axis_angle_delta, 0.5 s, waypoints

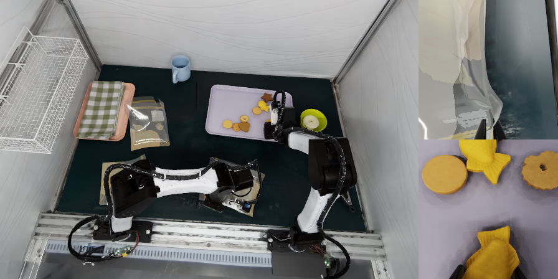R 457 -237 16, 63 12 -77, 18 -98 -1, 38. L 117 -17 46, 0 1 -100, -94 34 0, 5. Camera -117 14 961, 47 1 -88, 6 -100 2

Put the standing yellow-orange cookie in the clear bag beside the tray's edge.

right position: -1.4 -0.2 4.5; rotation: 0.17 0.90 0.40 0.6; gripper: 3.4
left position: 0.5 0.1 3.6; rotation: 0.27 -0.96 -0.02 0.9; gripper: 0.0
